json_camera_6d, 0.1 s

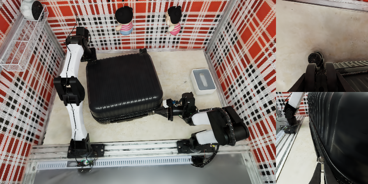R 106 110 891, -98 6 17, 5 -85 53, 8. L -297 -208 986, -4 12 99, 99 -15 5, 45. Camera 930, -1 -50 -86
{"right": {"position": [0.106, 0.110, 0.891], "rotation": [-0.177, -0.527, -0.832, 0.045, -0.848, 0.528], "gripper": 0.008}, "left": {"position": [-0.297, -0.208, 0.986], "rotation": [-0.155, -0.981, 0.118, 0.987, -0.149, 0.054], "gripper": 0.045}}

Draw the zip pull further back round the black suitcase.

{"right": {"position": [0.112, 0.075, 0.905], "rotation": [-0.159, -0.517, -0.841, 0.151, -0.855, 0.496], "gripper": 0.000}, "left": {"position": [-0.295, -0.210, 0.987], "rotation": [-0.041, -0.992, 0.118, 0.999, -0.037, 0.039], "gripper": 0.001}}
